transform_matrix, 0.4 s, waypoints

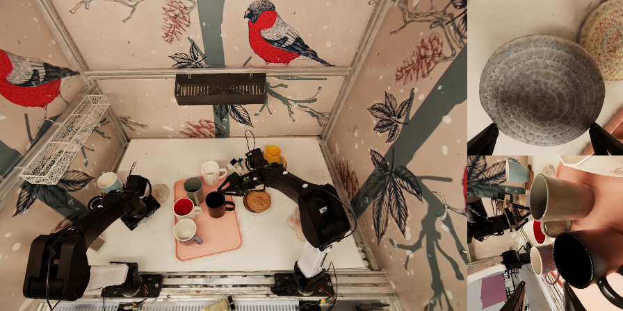R 296 -16 158, -10 87 -48, 16 -46 -87, 37. L 243 307 58, 20 10 -97, 72 -69 8, 90. Camera -127 -65 877, 65 1 -76, -1 -100 -1
right matrix: 0.982 0.160 -0.099 0.296 0.163 -0.459 0.873 -0.016 0.094 -0.874 -0.477 0.158; gripper: 0.037
left matrix: 0.663 0.722 0.200 0.243 0.719 -0.688 0.098 0.307 0.208 0.079 -0.975 0.058; gripper: 0.090

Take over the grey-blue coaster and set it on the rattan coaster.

right matrix: 0.963 0.260 -0.063 0.295 0.171 -0.415 0.894 0.047 0.206 -0.872 -0.444 0.178
left matrix: 0.766 0.567 0.302 0.248 0.576 -0.815 0.069 0.307 0.285 0.121 -0.951 0.070; gripper: 0.087
